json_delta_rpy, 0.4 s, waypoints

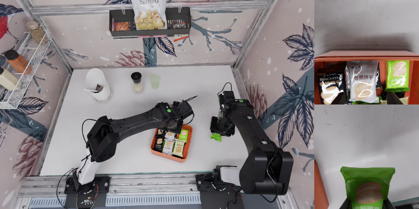R 207 -316 102, 0 0 -100, -31 -95 0, 35. L 249 -101 81, 23 -13 -96, -32 -95 5, 53. Camera -91 -34 866, 52 1 -85, -2 -100 -2

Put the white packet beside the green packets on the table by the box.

{"right": {"position": {"x": 1.1, "y": -0.3, "z": -2.2}, "rotation": {"roll": 0.0, "pitch": 0.1, "yaw": -0.1}, "grip": 0.37}, "left": {"position": {"x": -0.9, "y": -0.8, "z": -28.3}, "rotation": {"roll": -0.4, "pitch": 0.0, "yaw": -0.3}}}
